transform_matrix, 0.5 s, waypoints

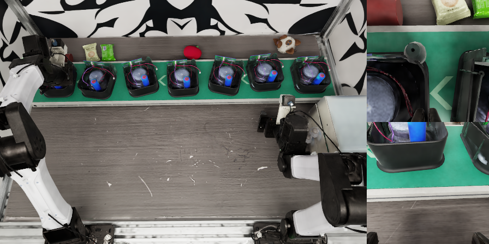R 375 -317 52, 86 -7 -51, -6 -100 3, 85. L 519 396 79, 45 -1 -89, -1 -100 1, 3. Camera -17 -20 881, 41 2 -91, -1 -100 -2
right matrix: 0.506 -0.061 0.861 0.375 -0.007 -0.998 -0.066 -0.317 0.863 0.027 -0.505 0.052; gripper: 0.085
left matrix: 0.892 -0.013 0.452 0.519 -0.008 -1.000 -0.012 0.396 0.452 0.008 -0.892 0.079; gripper: 0.003

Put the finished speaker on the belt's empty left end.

right matrix: 0.505 -0.061 0.861 0.375 -0.007 -0.998 -0.066 -0.317 0.863 0.027 -0.505 0.052
left matrix: 0.882 -0.014 0.471 0.525 -0.008 -1.000 -0.016 0.400 0.471 0.011 -0.882 0.084; gripper: 0.000
